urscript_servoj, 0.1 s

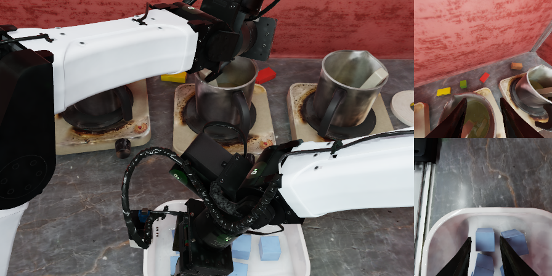R joints 59 103 59 -21 -18 -31, 160 57 46, -5 49 -87, 100 8 -2, 41. L joints -40 121 105 -13 -18 -11, 498 -55 232, 83 -31 -46, -34 -94 1, 48. Camera -85 29 599, 67 -2 -74, 0 -100 2
servoj([1.0313, 1.7972, 1.0319, -0.3734, -0.3119, -0.5472]) # right
rq_move(141) # right
servoj([-0.7060, 2.1108, 1.8279, -0.2233, -0.3128, -0.1858]) # left
rq_move(121) # left

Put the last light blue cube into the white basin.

servoj([1.0302, 1.6797, 1.1296, -0.5719, -0.3039, -0.5484]) # right
rq_move(140) # right
